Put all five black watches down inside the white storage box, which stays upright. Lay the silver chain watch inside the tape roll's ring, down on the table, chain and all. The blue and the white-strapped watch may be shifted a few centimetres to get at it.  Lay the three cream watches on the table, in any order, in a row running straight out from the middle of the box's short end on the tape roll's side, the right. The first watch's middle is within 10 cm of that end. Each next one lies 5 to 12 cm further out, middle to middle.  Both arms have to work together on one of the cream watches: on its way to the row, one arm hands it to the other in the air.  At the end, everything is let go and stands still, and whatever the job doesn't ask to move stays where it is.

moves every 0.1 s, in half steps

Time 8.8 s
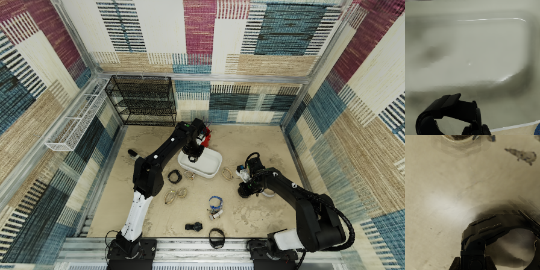C551 R552721325476597506591520537020 L492701366517598504588486454008

L494490506
L494490506
L497492506
L497494506
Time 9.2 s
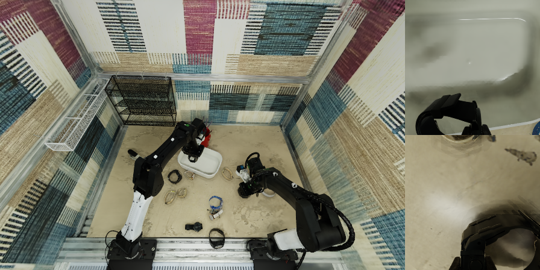C551 R552721325475597506591521537020 L492700366517598504589486456008

L497496504
L497498504
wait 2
L493516508498494501493
L486532517497486502493
L485552518495486503493
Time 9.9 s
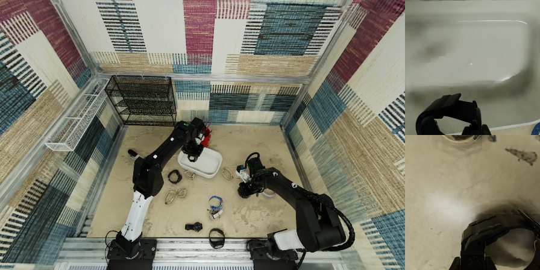C551 R552721325475597506590521537020 L492700366517598505590486458008

L484572513496488505493
L487588501494494506493
L489590492493496504493
L494572497
